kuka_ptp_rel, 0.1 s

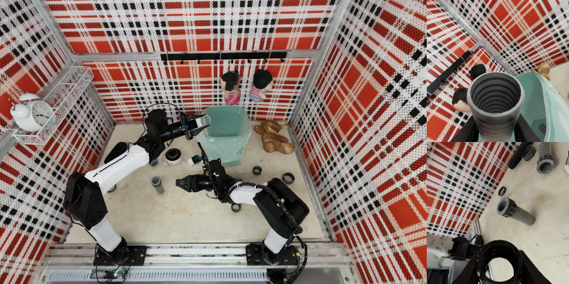R joints 43 95 41 34 -38 43, 249 63 146, 13 95 -27, 52 -30 -80, 44. L joints -30 99 82 16 35 44, 411 -45 358, 42 -91 -2, -66 -29 -69, 35. Camera -129 -86 890, 63 1 -78, 0 -100 -2

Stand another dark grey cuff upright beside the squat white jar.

R: PTP_REL {A1 0.02, A2 1.57, A3 0.97, A4 0.11, A5 0.97, A6 -2.89}
R: GRIP(0.0)
L: PTP_REL {A1 -0.68, A2 3.02, A3 4.17, A4 -1.26, A5 -1.46, A6 -2.34}
L: GRIP(0.0)
